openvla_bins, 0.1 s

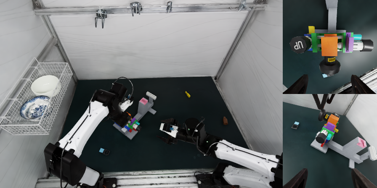R 103 184 767, -82 -9 57, 30 -91 29, 75. L -110 131 766, 9 46 88, 79 50 -34, 76. Camera 875, -1 -64 -77

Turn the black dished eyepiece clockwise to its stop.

128 128 128 128 128 128 215 128 128 128 129 128 128 219
